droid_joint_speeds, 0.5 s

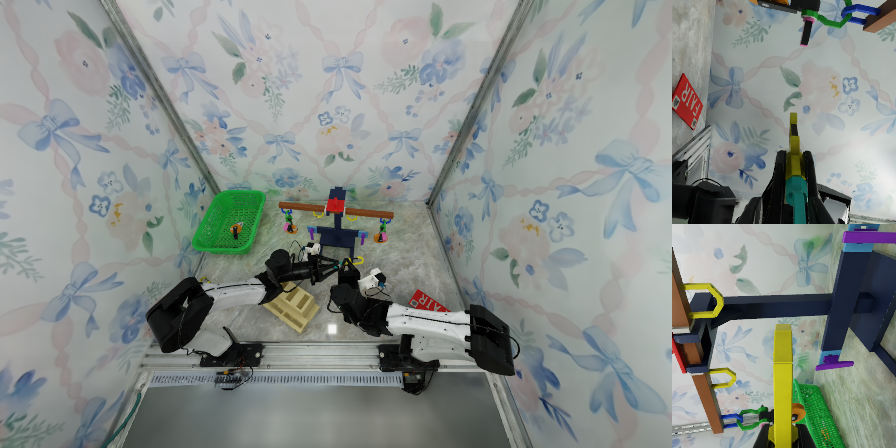R joints 70 64 33 10 64 108, 242 -90 234, 98 8 -17, -17 -2 -98, 12. L joints -43 86 35 49 36 -99, 236 -52 229, 19 -98 -3, 19 1 98, 27. Camera -121 -56 898, 63 0 -78, 0 -100 0

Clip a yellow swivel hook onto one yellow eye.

[-0.02, 0.01, -0.01, 0.04, -0.01, -0.07, 1.00, 0.28, -0.58, -0.37, -0.35, 0.04, 0.15, 0.70]
